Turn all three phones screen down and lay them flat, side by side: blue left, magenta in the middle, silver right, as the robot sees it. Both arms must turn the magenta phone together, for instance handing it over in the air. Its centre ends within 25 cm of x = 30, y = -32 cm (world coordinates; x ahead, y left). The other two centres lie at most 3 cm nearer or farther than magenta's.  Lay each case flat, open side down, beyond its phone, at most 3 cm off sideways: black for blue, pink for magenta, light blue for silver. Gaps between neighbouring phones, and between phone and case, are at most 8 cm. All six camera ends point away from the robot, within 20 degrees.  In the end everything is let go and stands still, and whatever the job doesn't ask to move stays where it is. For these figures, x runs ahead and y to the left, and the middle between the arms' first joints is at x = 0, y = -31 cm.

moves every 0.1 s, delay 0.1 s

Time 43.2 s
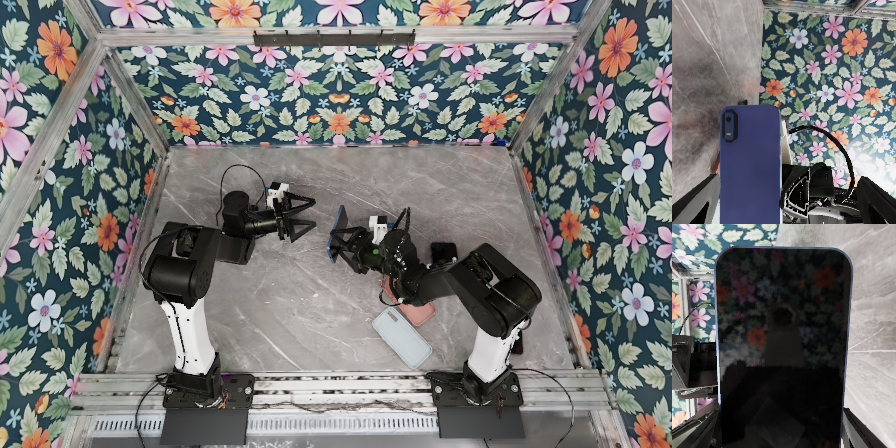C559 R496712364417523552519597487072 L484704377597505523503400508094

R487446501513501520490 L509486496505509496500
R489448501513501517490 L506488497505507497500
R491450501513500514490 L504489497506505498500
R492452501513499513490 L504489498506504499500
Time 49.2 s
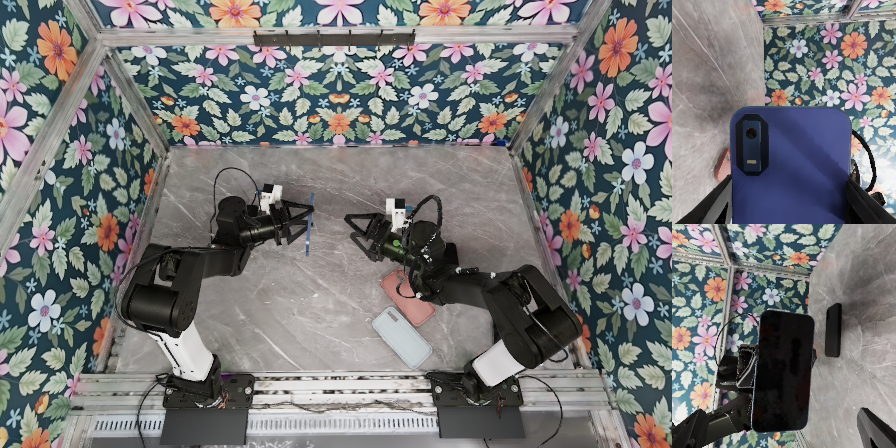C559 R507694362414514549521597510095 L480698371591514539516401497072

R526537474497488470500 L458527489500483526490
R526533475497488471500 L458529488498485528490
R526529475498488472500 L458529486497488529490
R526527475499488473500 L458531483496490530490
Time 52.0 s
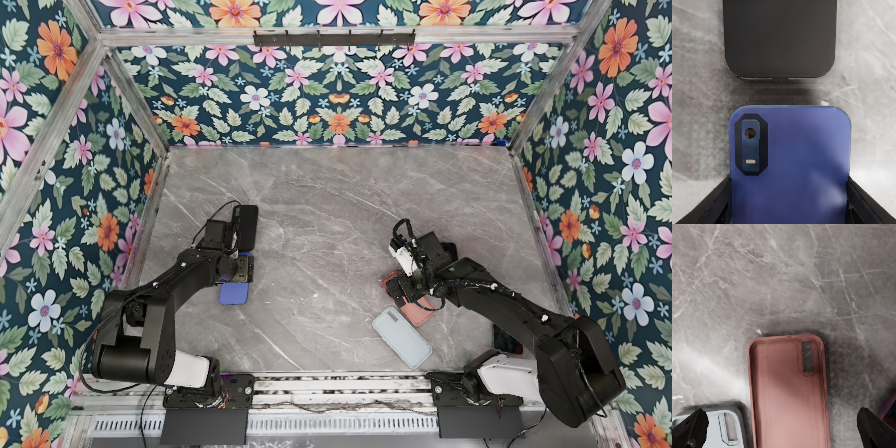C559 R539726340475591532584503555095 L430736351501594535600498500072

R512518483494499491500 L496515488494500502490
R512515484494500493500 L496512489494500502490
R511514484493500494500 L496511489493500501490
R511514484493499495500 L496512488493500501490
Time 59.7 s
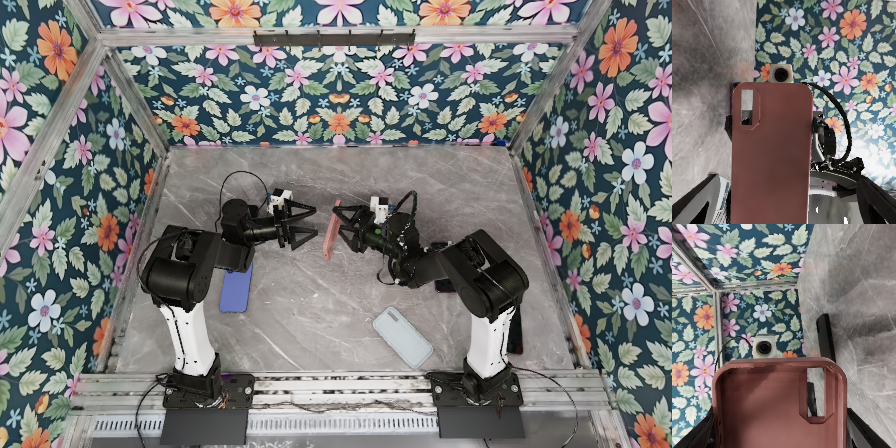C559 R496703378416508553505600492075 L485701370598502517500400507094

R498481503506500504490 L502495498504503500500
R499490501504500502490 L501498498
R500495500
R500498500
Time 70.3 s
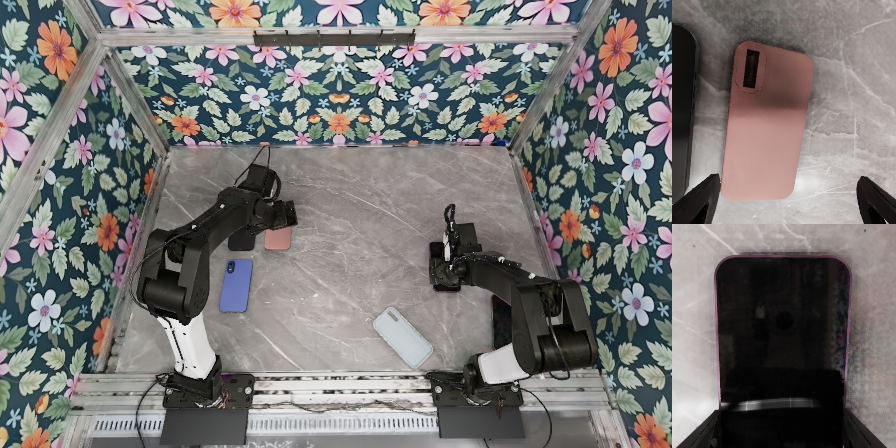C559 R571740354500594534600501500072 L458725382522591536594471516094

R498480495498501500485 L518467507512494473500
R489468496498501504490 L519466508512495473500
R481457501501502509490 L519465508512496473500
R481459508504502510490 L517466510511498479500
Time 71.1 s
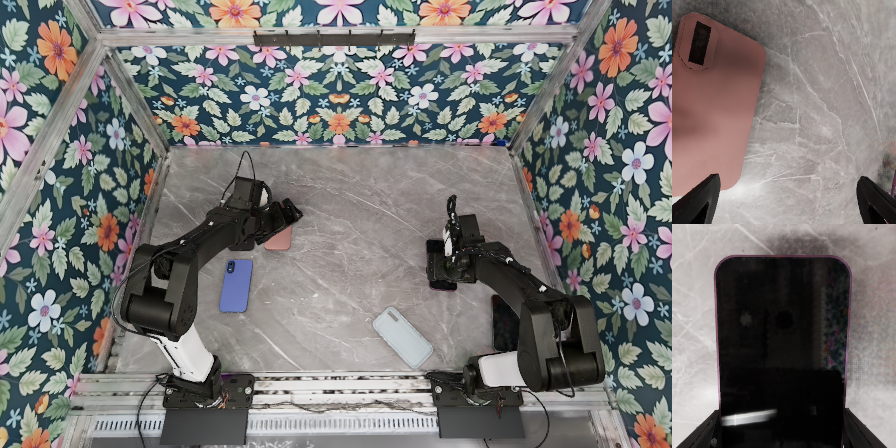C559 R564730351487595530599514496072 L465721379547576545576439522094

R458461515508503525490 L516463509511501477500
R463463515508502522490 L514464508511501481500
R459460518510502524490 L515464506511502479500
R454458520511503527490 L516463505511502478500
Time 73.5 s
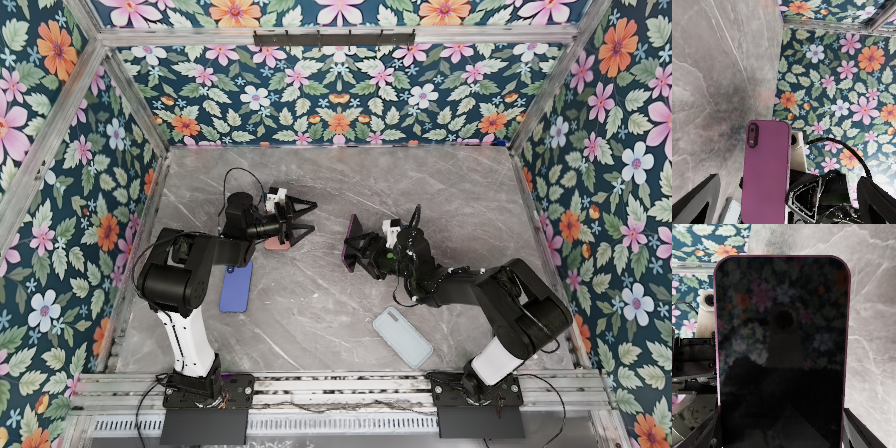C559 R504716360420536547532593484072 L484708377594513530510401512094

R477444515516503522490 L505475496509510492500
R480441515516503521490 L505476497509510493500
R478442513516502520490 L505479498508510494500
R479445512515501519490 L504481497508509495500
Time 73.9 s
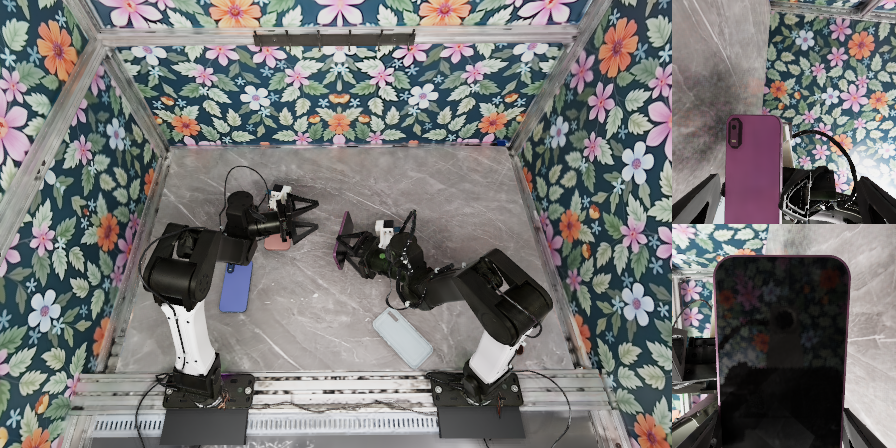C559 R499713361418527550522596485072 L486706377597508524505401510094

R481445513515502518490 L504481496508508495500
R483445512515502518490 L504482496508508496500
R484446511515502517490 L504484497507508496500
R484447510515501517490 L503484497507507496500
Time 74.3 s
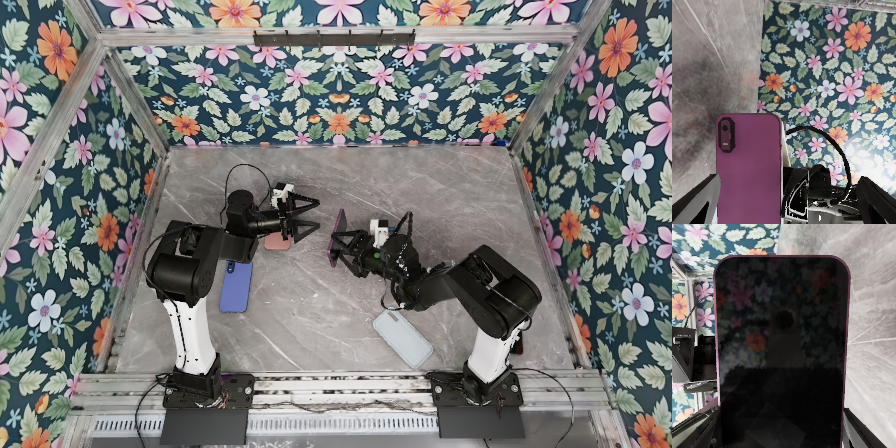C559 R496711362417521552515598486072 L486704376598505520503401510094

R486448510515501516490 L502485497507506496500
R488450509514501514490 L501486497507505497500
R491451508514500513490 L501486498507505498500
R491452507514500512490 L501486499508504498500
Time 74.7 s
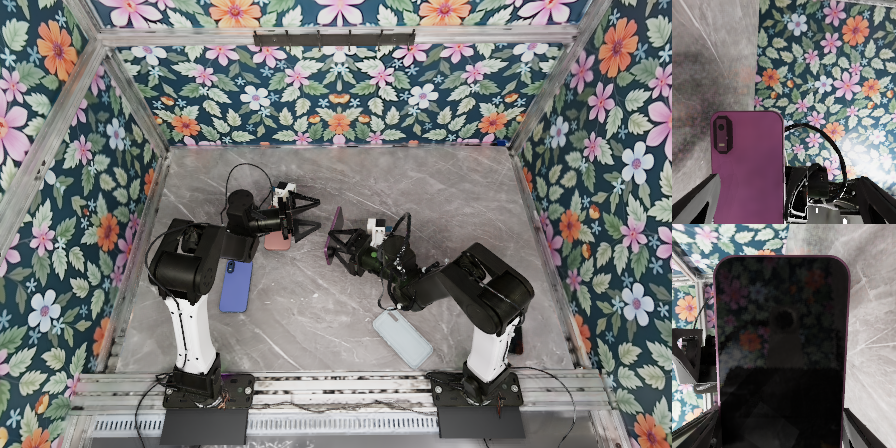C559 R494710363417517553512598486072 L487703376598503517501400509094

R492453507514500511490 L501489499507503498500
R492455507513500511490 L500494498504502499500
R493458505512500510490 L500498499
R496467502510500508490
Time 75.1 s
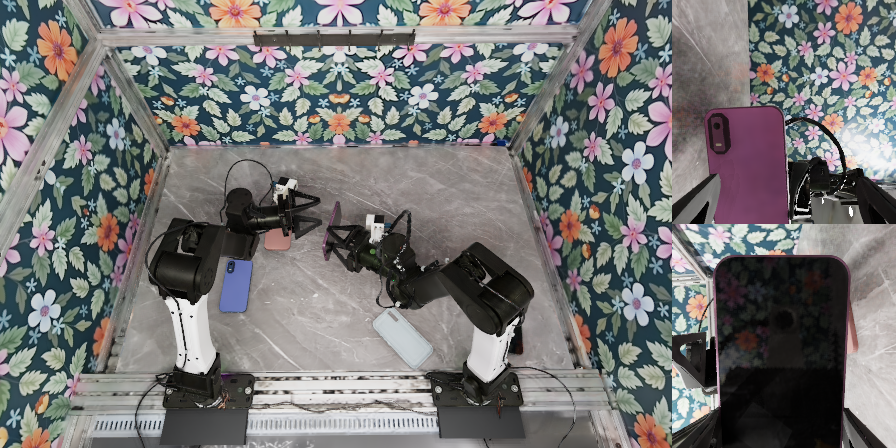C559 R493704365416510554507599492072 L487700376599500514500400503094

R499476500507500506490
R500483500505500504490
R501487500504500503490
R501491500
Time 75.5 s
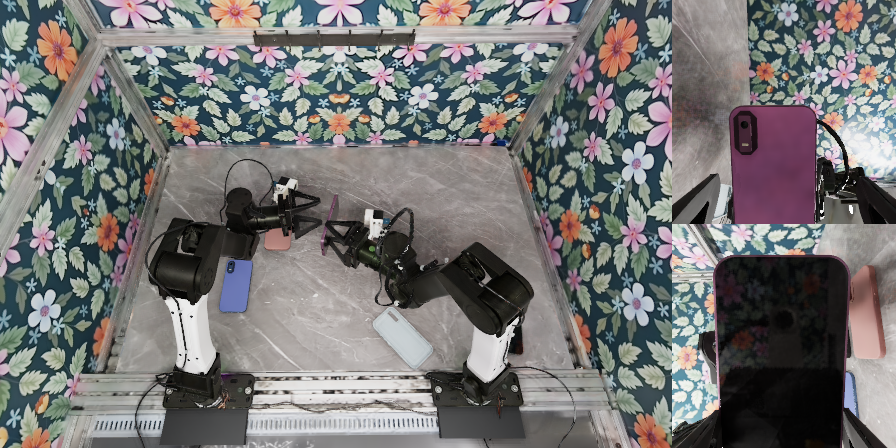C559 R492700365416504554503600497072 L487700376599500514500400503094

R501494500
R501496500
hold
hold
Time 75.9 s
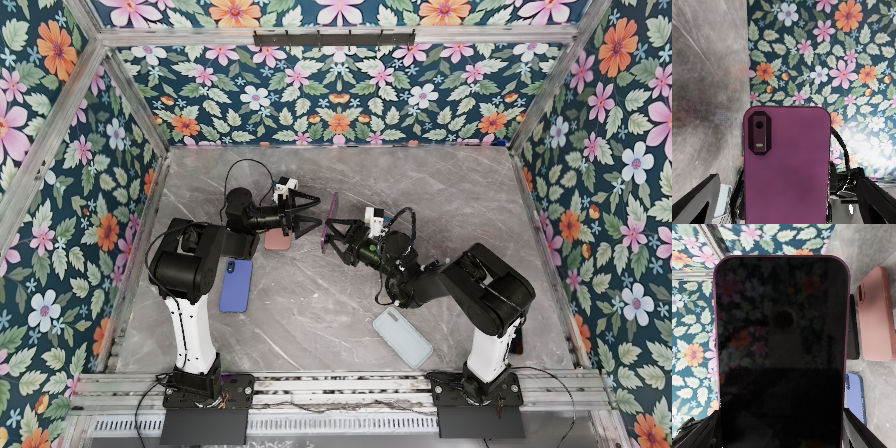C559 R492698365416502554501600499072 L487700376599500514500400503094

R500503500
R500503500
R500503500
R500503500
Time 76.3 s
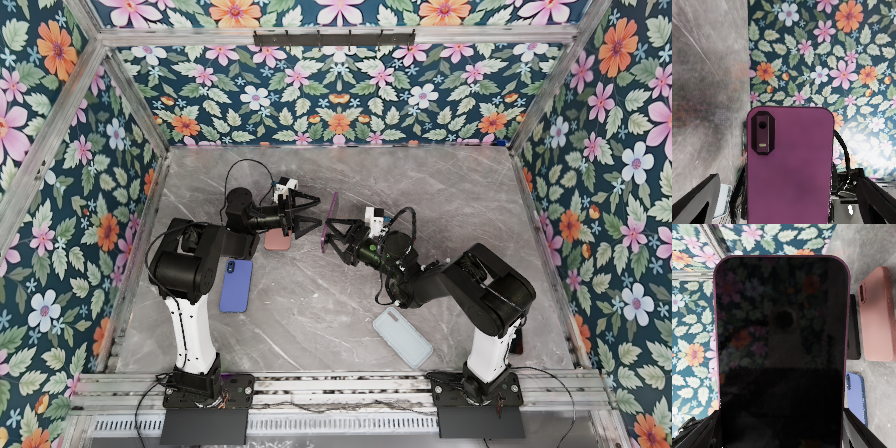C559 R492698365416501554501600499072 L487700376599501514500400504094

R500503500
R500503500
R500503500
R500503500
R500503500
R500503500
R500503500 L506499498
R500502500 L513498497
R500502500 L518498495
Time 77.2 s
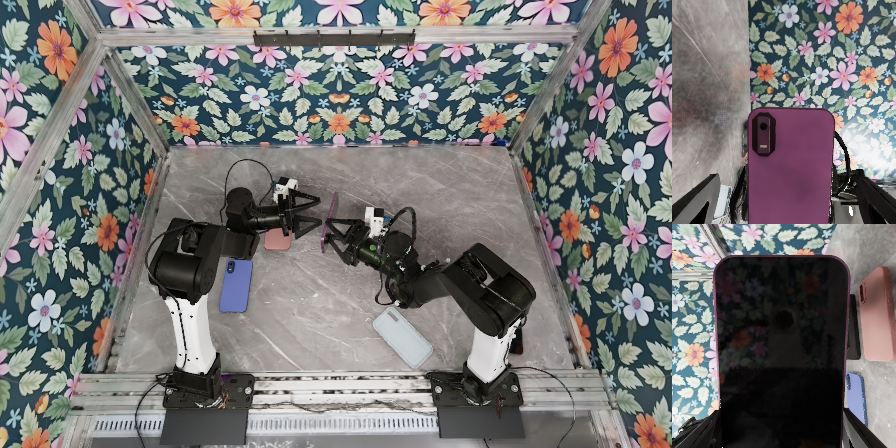C559 R492698365416501554501600499072 L488700376599501515500400504094

R500502500 L523498493
R500502500 L521497495
R500502500 L516497497
R500502500 L509497499
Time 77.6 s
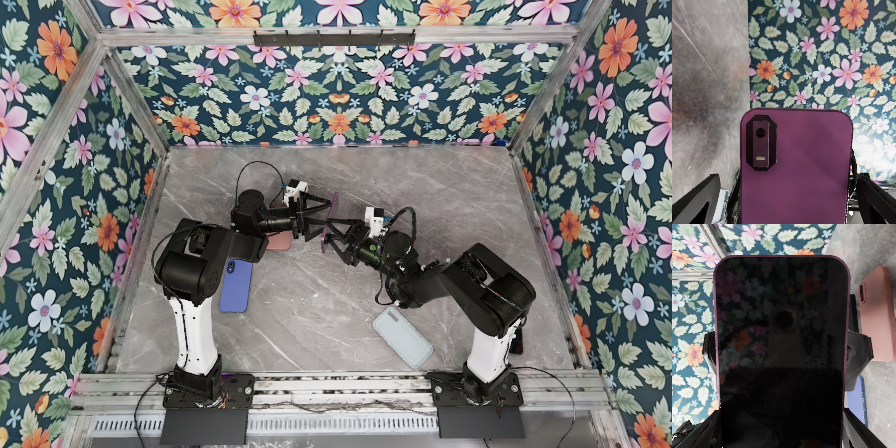C559 R492698365416501554501600499072 L495701374599501514501400504094

R500502500 L503496501
R500502500 L501496501
R500502500 L501496500
R500502500 L501496499
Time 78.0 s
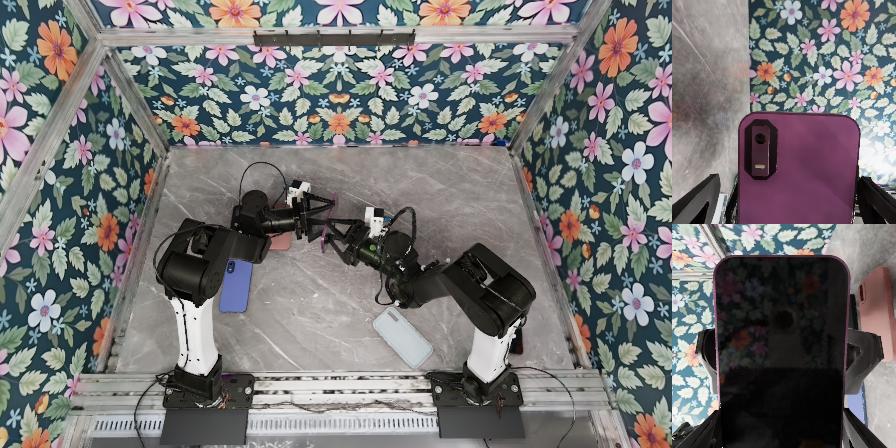C559 R492698365416502554501600499072 L496701374599501515501400505094

L501496499
L501496499502500500461
L500496499501500500461
L500496499501500500478
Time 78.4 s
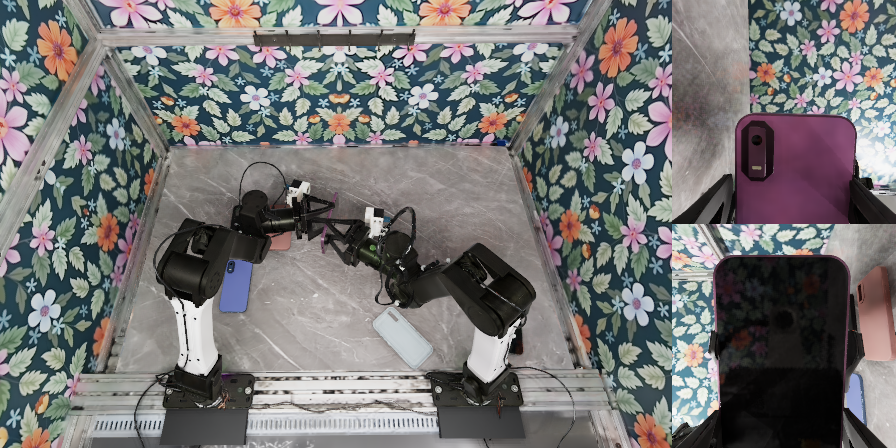C559 R492699365416503554502600498072 L496701374599501515501400504071

L500497498501500500484
L500497498501500500484
L500497498500500500484
R502499500500500500525 L500498499
R503500500500500500525 L499498499
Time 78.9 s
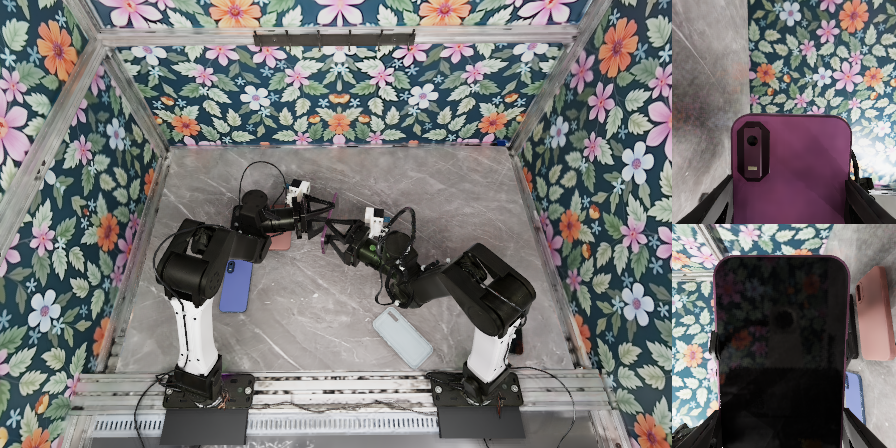C559 R492698365416502554501600498077 L496701374599502515501400504071

R510501498500500500519 L495498499
R516503496 L491497501
R523505493499499496500 L485497500501498500490
R527506490499497493500 L480497500501495502490
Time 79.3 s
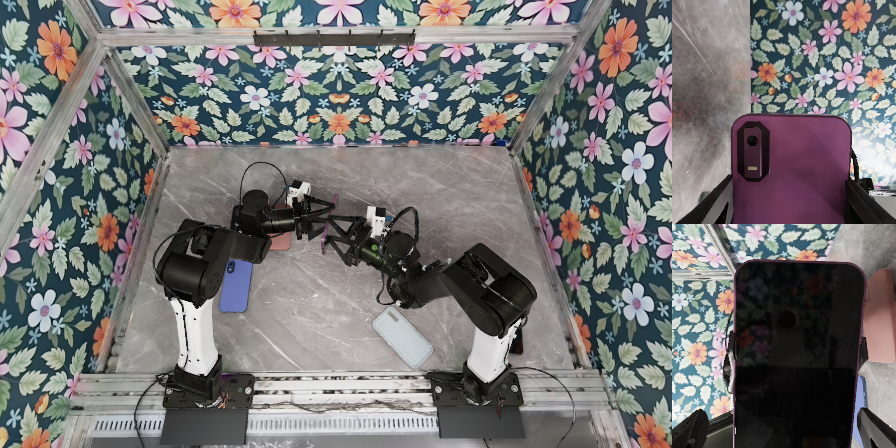C559 R495697365416500554501600500095 L496701374599502516501400505071

R528508483501494487500 L473498497501490507490
R528515476500491481500 L470499496501485511490
R528525470499489475500 L469503494501483516490
R527532467498487473500 L469510494500482519490
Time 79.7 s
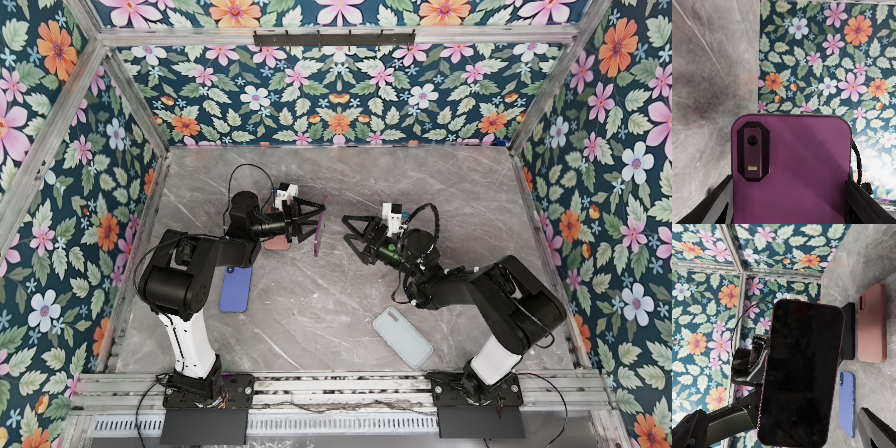C559 R504692361414503551510599510095 L488699371596510527509401505071

R525540464497487471500 L469518494498483522490
R525547461495487470500 L469525492496484524490
R525550458494487469500 L470528489495486526490
R526549457493487469500 L470530487495488527490
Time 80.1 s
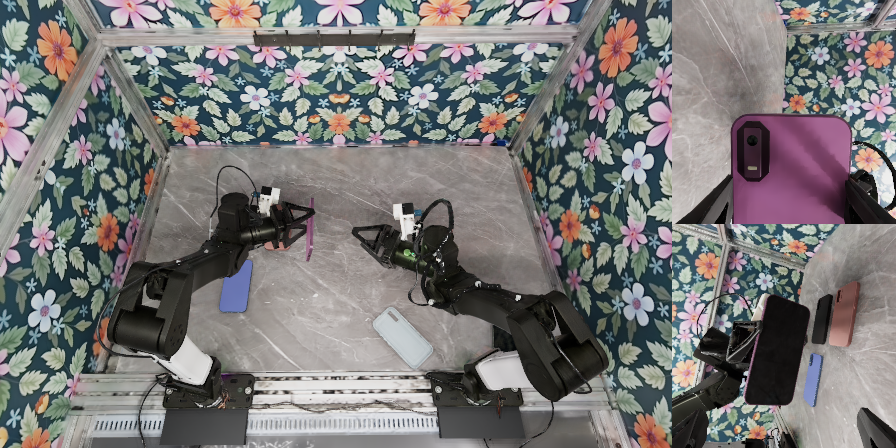C559 R511693353412519544531593521095 L480700368586530541529405507071

R526550456493488469500 L470530485495491528490
R526549455493488470500 L471531484495493529490
R526545455493488471500 L473532483495495529490
R527541456494488471500 L474529484496496529490
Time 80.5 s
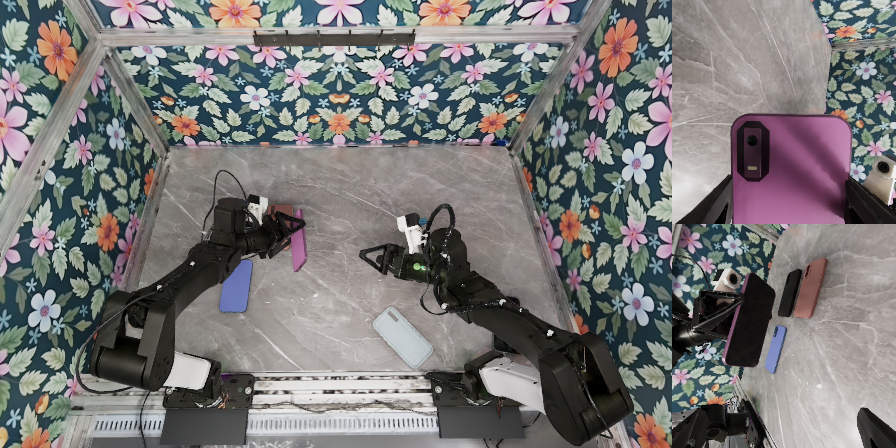C559 R518700343416540537551581530095 L471707363570553547554417514071

R527537457495489471500 L476526485497498528490
R528536457496489471500 L478523486498500528490
R528536456496490471500 L479522489498501528490
R528537455496490471500 L480521491498502528490
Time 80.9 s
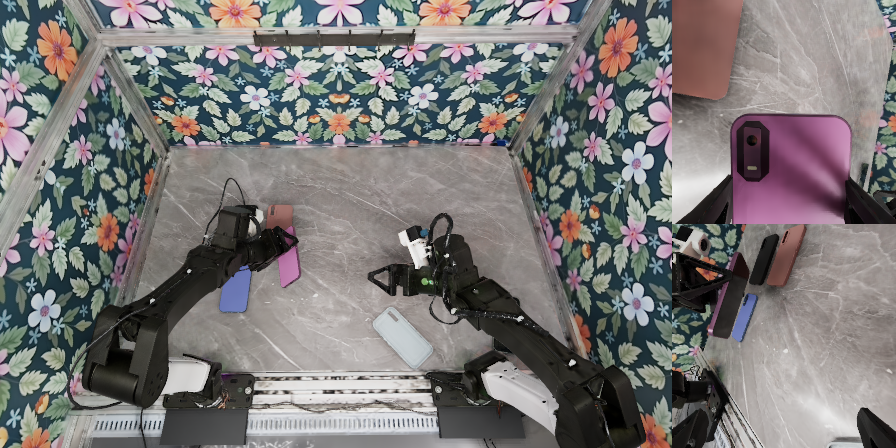C559 R524705334424556532565565540095 L465716356552573544575436517071

R528536454496490470500 L481521493498503527490
R529535455496490470500 L481522494498504527490
R530535456496491470500 L482525495497505527490
R531535457497491470500 L484529496496506527490
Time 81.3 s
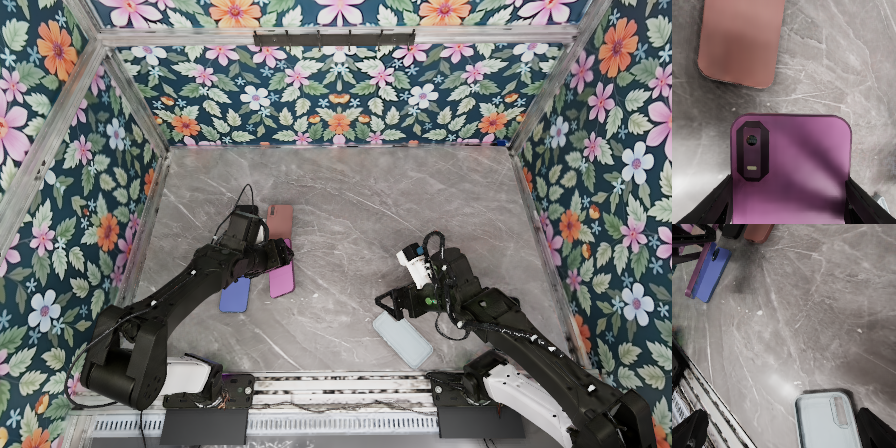C559 R529711324436571528573546551095 L460721352533585540590459513071

R532536458497492470500 L485532497495506527490
R533539458497493469500 L486533497495506527490
R530535468495497475500 L489522500497504520490
R532538471495498475500 L490520502497504518490
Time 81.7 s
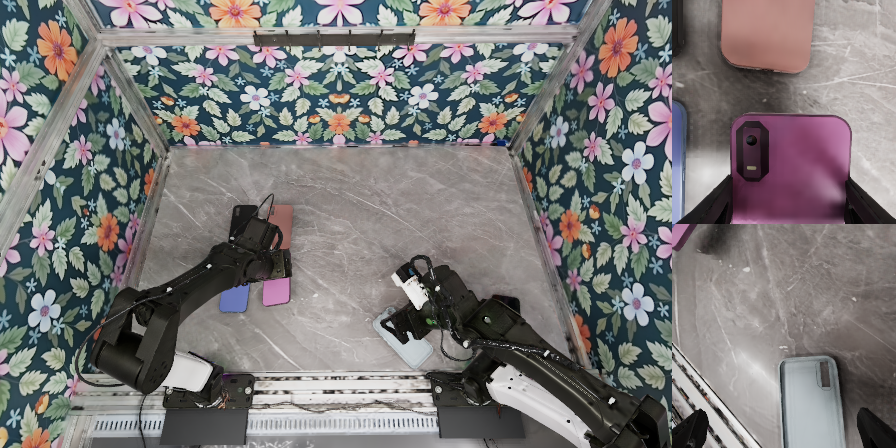C559 R532715314447581526573527563095 L458730349515593533598482506071

R532539474495500476500 L491518504497503517490
R530539472495498476500 L492520504496504517490
R528533477494500480500 L493517502496502513490
R528530483494503482500 L493515501497500508490
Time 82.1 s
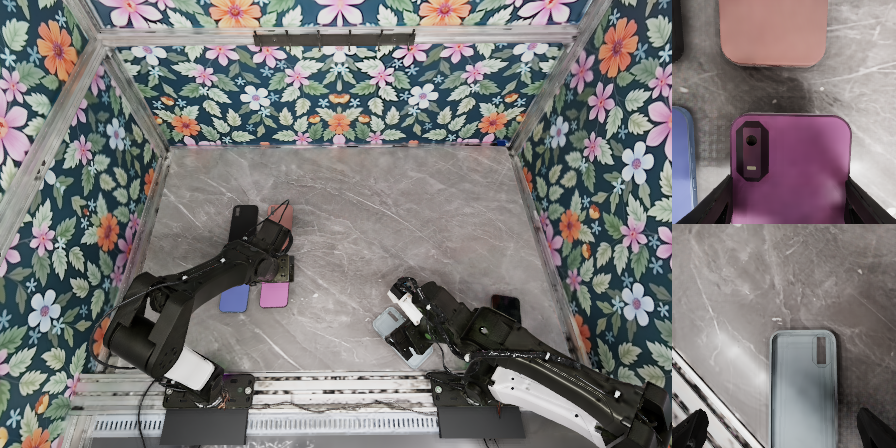C559 R535720309457586526572515568095 L457734349504595531600496500071

R526530485494503483500 L493512502498499505490
R525531483494502483500 L495513502498499504490
R524529484495502483500 L496514502498498503490
R524529485495502484500 L495515501498498503490
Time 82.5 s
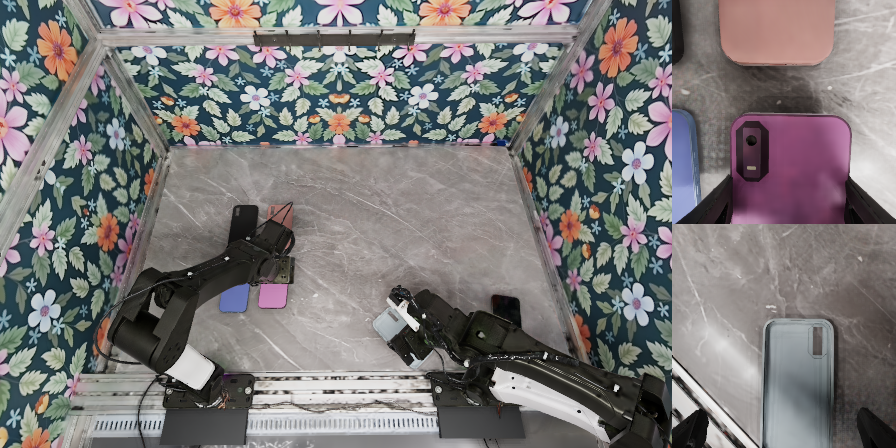C559 R536723308462588528571509570095 L456735350502595531600498499071

R524528486495503484500 L495516500498498503490
R524527487495503484500 L495517499498498503490
R522523489495503486500 L494517497497498503490
R522520490495504488500 L494516497497498503490
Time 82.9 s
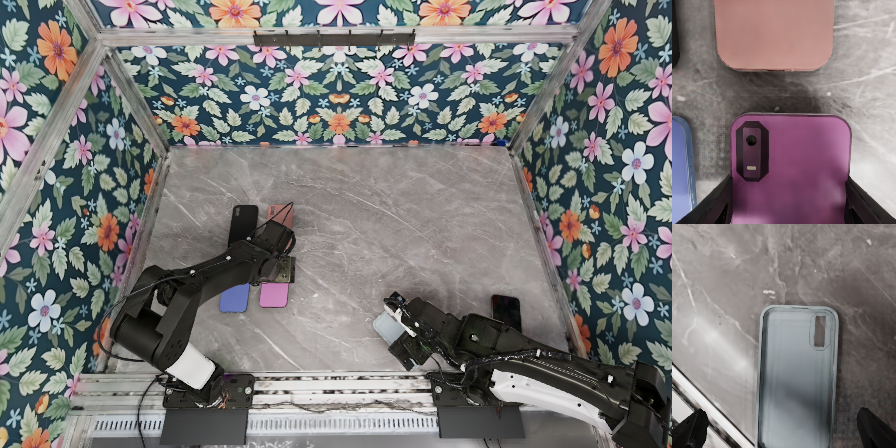C559 R537726307468591527570504571095 L456736350502595532600498499071

R521518491495504490500 L494514497497498503490
R521517491495504490500 L494513497497498503490
R520517491495504490500 L494513496497498503490
R520517491495504491500 L494513496496498503490
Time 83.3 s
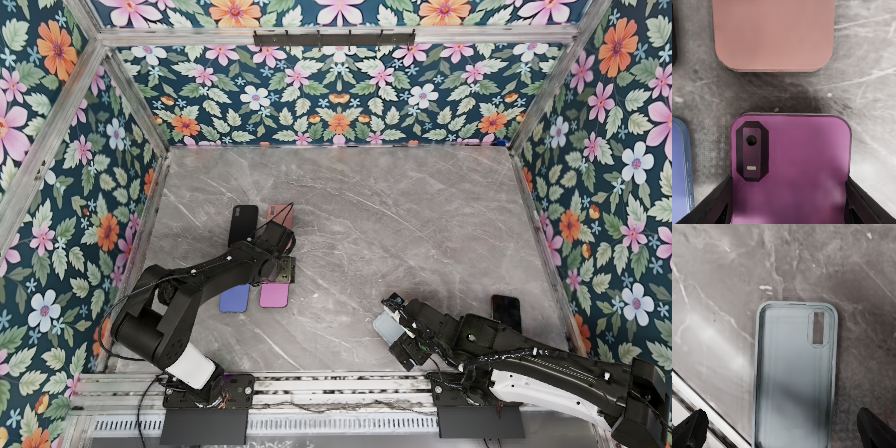C559 R538727307469591528571503570095 L456737351502595532600498499071

R518514491495503492500 L494511496497498503490
R515510492496502493500 L496506498498498502490
R510506495497501495500 L498502499
R506503497499500497500
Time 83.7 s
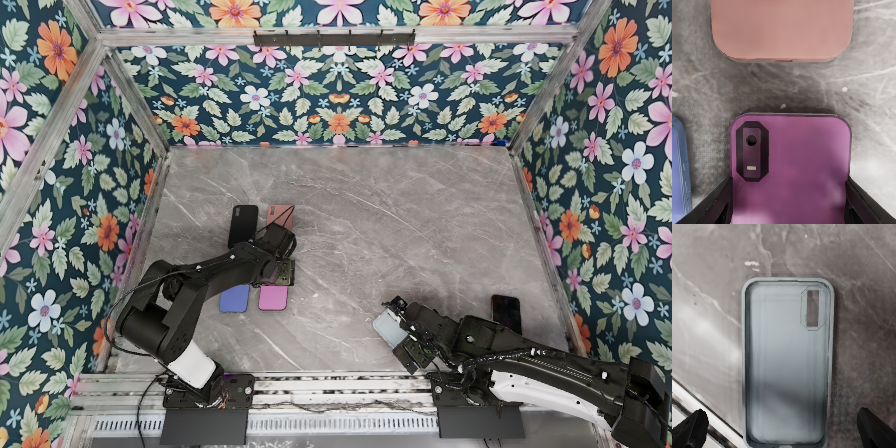C559 R541730305475594525573501568095 L455739350500595530600500500071

R504502498
R502501499
hold
hold
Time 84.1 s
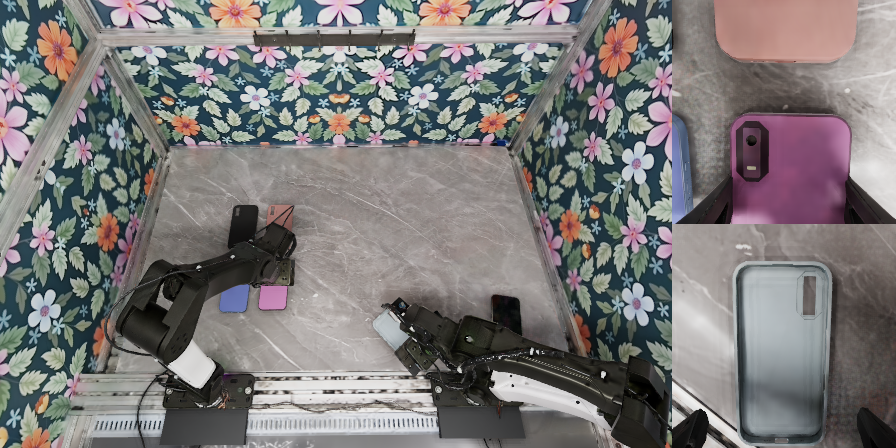C559 R543731304478594524573500568095 L455739350500595530600500501071

hold
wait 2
R498508502500501500500 L499501499499500500514
R496517503500502500500 L499501499499500500507
R495521504 L500499499499500500522
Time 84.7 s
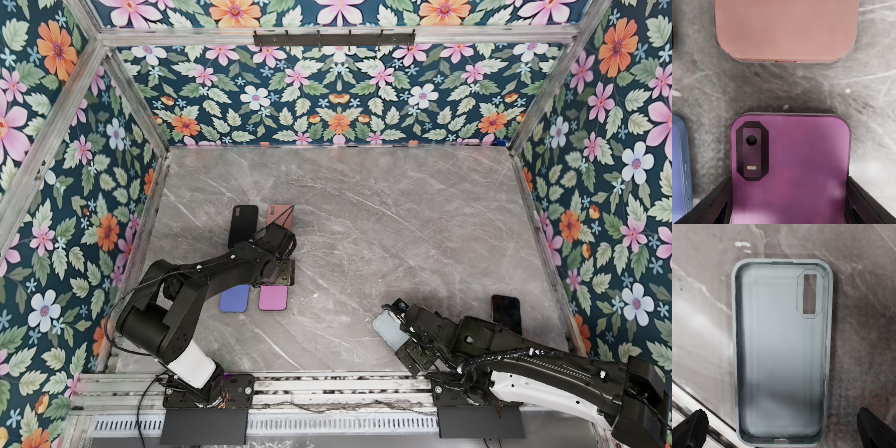C559 R543733304479595524573499568095 L455740350499596530600500501081

R493519505501503502500 L501496499500501500514
R490513507502502504500 L501489500500501500509
R489509507502502505500 L501483501
R490506506502501505500 L500470501
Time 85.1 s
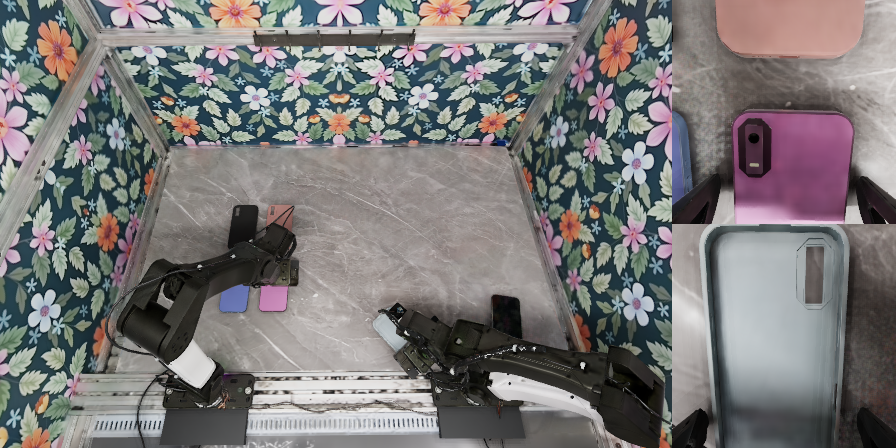C559 R544740304481595523574498567095 L455740349498596528600502501094

R492505505502501504500 L502458503
R495504504501501503500 L503457504503500496500
R497503502 L503464504503499494500
R500503501 L503474502503497491500
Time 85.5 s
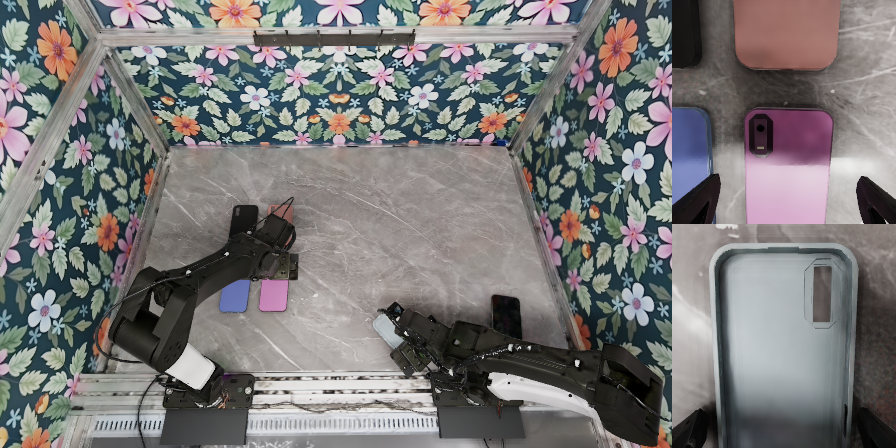C559 R541740305477594525574500567095 L455730350499595530600500501094

R501503500 L504478503503495486500
R501503500 L507477508504494482500
R501503500 L510476511505494480500
R502502500500501499464 L513478512505495479500
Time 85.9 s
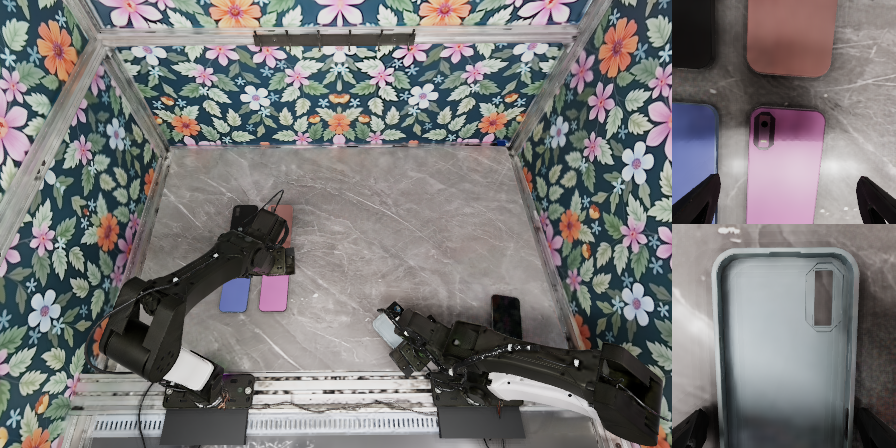C559 R541740305477594525574500567095 L455726351507595531599490509094

R502502500500501499464 L516478514506496479500
R503501499499501499480 L517478515507496478500
R503500499499501499485 L517478516507496477500
R502491500499501499485 L517478516507497477500
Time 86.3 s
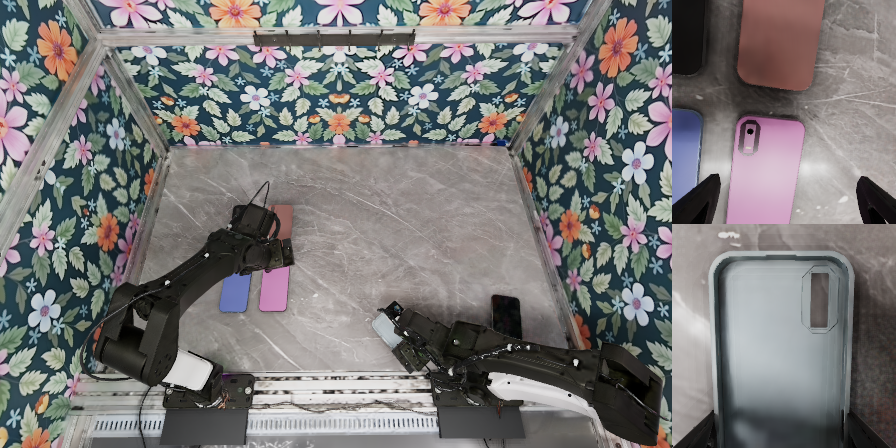C559 R541740306476594526574500567075 L457723354520592534595474515094

R501482500499500499485 L518478516507497477500
R497470505498502503490 L519478516508498477500
R492462510497504508490 L519477516508498476500
R483457518497506516490 L519476517508499476500
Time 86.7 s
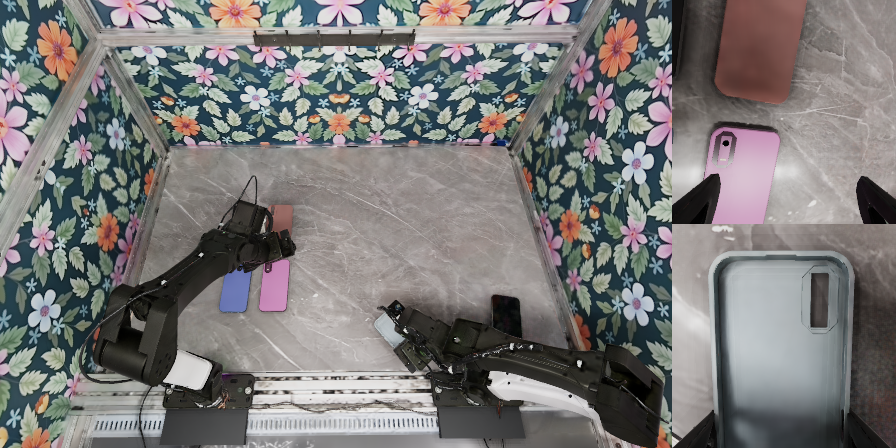C559 R542736307478594525577501564075 L460721358533586538588457520094

R478458520496506521490 L519475518508499476500
R474462522495506524490 L520474518509500476500
R470462523495505527490 L520476517508501476500
R464462527497504529490 L520478516507502476500
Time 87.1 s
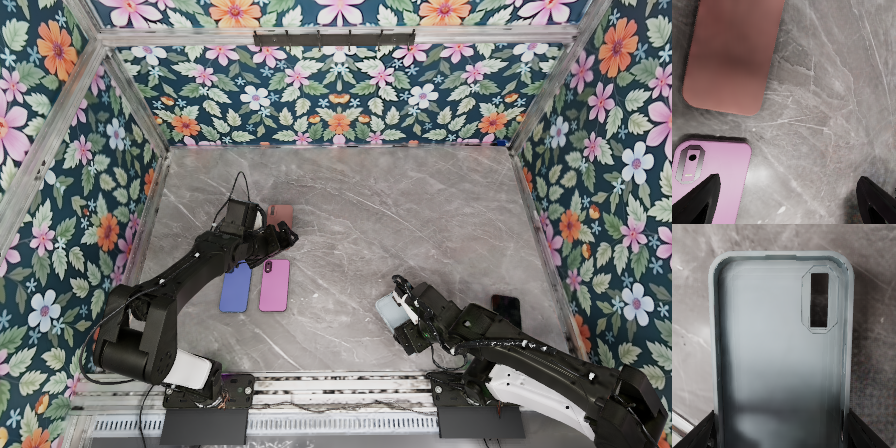C559 R539729313466591523584518551075 L463718362547577543578441522094

R459460531499504531490 L520478517507502475500
R457459534500505532490 L520480516507503476500
R456457537501506533490 L520479515507504476500
R456456540501507534490 L521477515508505476500
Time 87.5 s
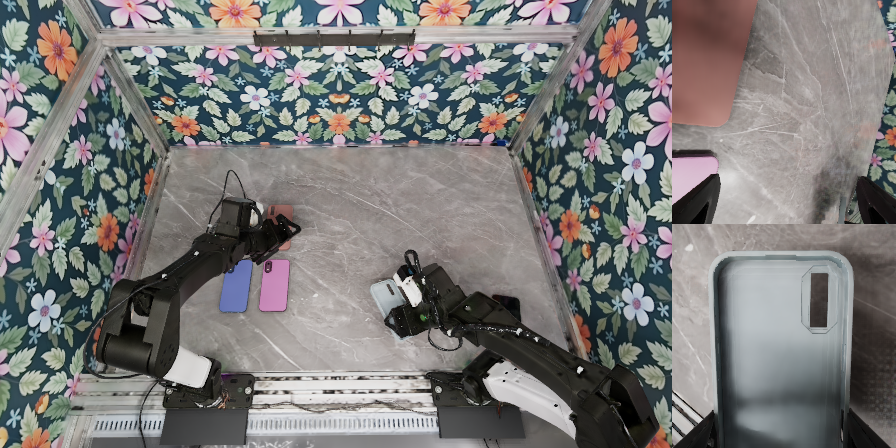C559 R532725320450584521583540540075 L467716366559567545564427523094

R456455542502508534490 L521475515508506476500
R456454543502508534490 L521475514508507476500
R456452544503508535490 L520474513508508476500
R457452545504509535490 L520473511509509476500
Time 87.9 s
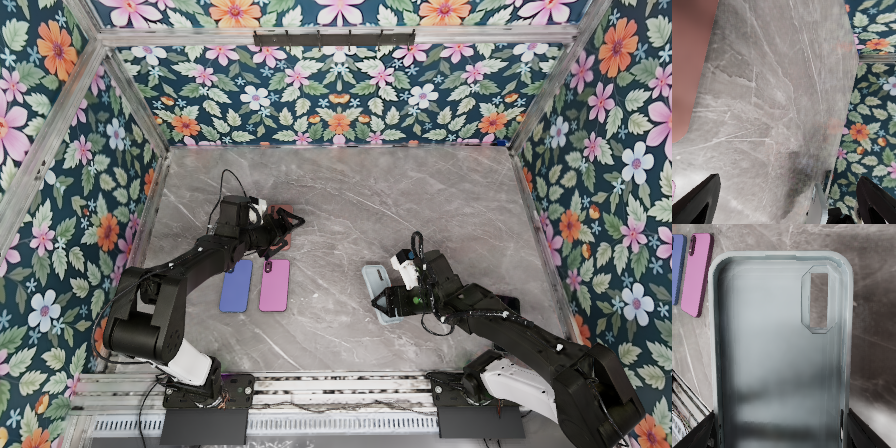C559 R524722329434572523575560526075 L471715371571553545549416522094

R458451546504510535490 L520472510509509476500
R459451545504510535490 L520471509509511477500
R461453544504510534490 L519470508510511477500
R463453543504510534490 L519469506510513478500
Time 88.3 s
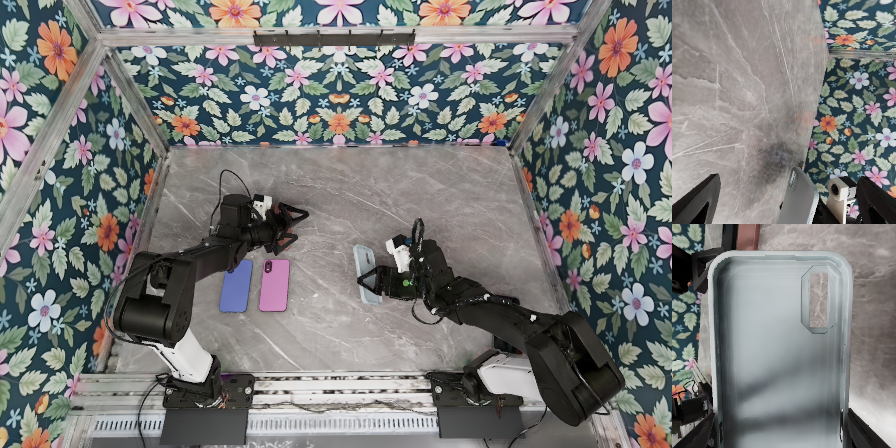C559 R514718341422555530561578512075 L476713374582539543533408520094

R464452542505510534490 L519467505511514479500
R464450541505510534490 L519465504511515480500
R464447540506510534490 L519463504512516480500
R471448531508507527490 L514464503513513485500
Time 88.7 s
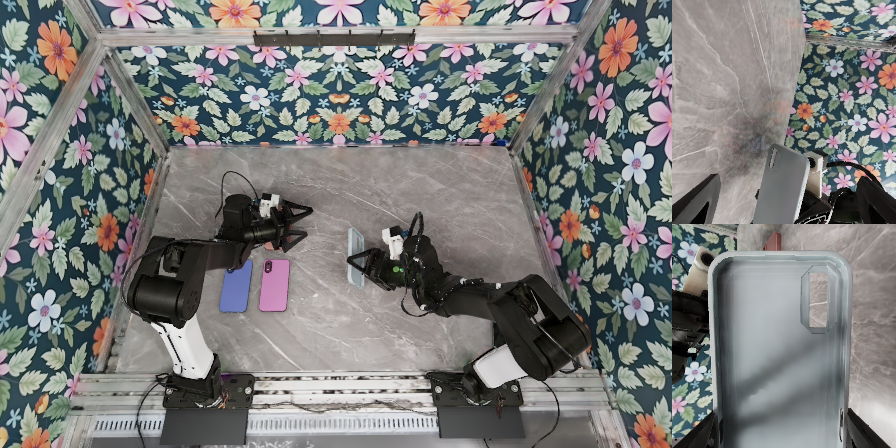C559 R507717351417540538542591498075 L481712376590523536518403518094

R472443531510507526490 L513465499513514487500
R474442531511507525490 L513467497513514489500
R473447530510507524490 L513470497512514489500
R480454522510505519490 L510475496511512492500
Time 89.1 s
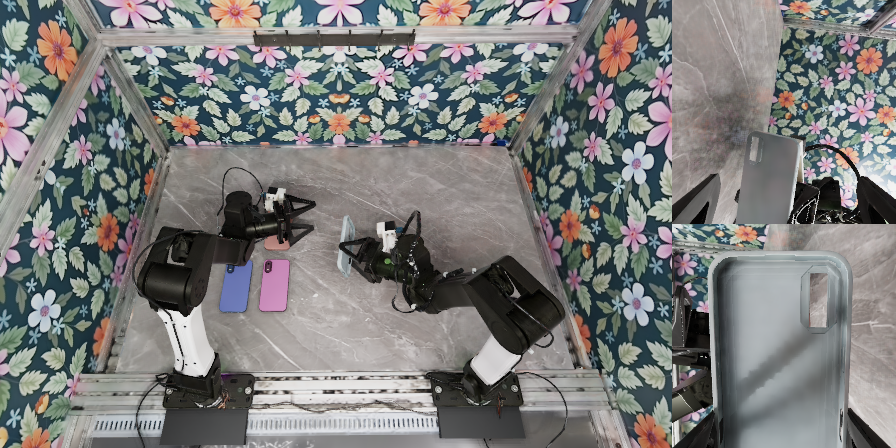C559 R501713358415527545527596493075 L483707378595512530509401514094

R482454519510504518490 L508477494510511493500
R484453517510504517490 L507477494510511494500
R483455516510503516490 L507479495510510495500
R484457514510503514490 L507481494510510495500
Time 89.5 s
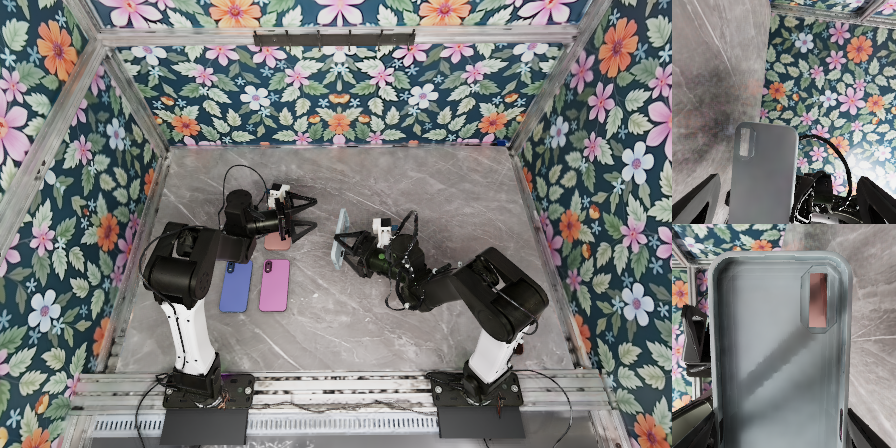C559 R498709361415519549517598491075 L485705378597507525504401512094

R485459513510503514490 L507483494510509496500
R486460512510503513490 L507483494510509496500
R486461512509503513490 L507483494509509496500
R488461511510502512490 L506484494509508497500
